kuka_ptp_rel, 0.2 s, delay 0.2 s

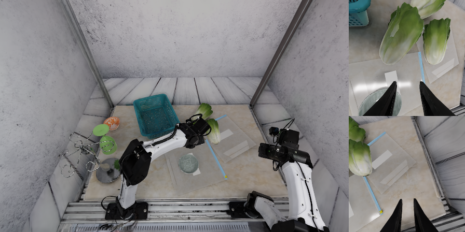R joints -21 53 52 -55 -4 -5, 231 -383 195, 55 -14 -82, -26 -97 0, 24. L joints -52 111 92 -43 -11 -59, 323 -52 141, 44 -24 -87, 10 -94 31, 43. Camera -134 73 878, 66 -1 -75, -1 -100 0

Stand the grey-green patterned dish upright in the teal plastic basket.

R: GRIP(23.8)
L: PTP_REL {A1 -1.16, A2 -5.32, A3 -7.67, A4 1.30, A5 -1.13, A6 -0.80}
L: GRIP(41.9)
